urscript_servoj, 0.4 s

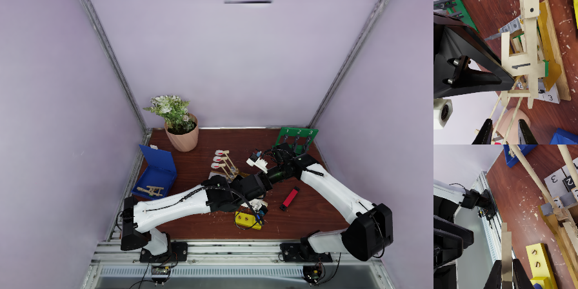R joints 25 80 67 -57 -56 -12, 203 -60 223, -16 84 -52, 66 -31 -69, 10. L joints -74 88 90 -61 -31 68, 187 -18 263, 62 -27 -73, -51 57 -64, 24. Camera -123 67 884, 64 1 -77, 0 -100 -1
servoj([0.4316, 1.3934, 1.1727, -0.9898, -0.9758, -0.2086]) # right
rq_move(226) # right
servoj([-1.2893, 1.5312, 1.5626, -1.0608, -0.5471, 1.1781]) # left
rq_move(185) # left

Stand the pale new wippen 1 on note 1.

servoj([0.4303, 1.3888, 1.1648, -0.9796, -0.9665, -0.2016]) # right
rq_move(255) # right
servoj([-1.2899, 1.5114, 1.5742, -1.0898, -0.5677, 1.1667]) # left
rq_move(184) # left
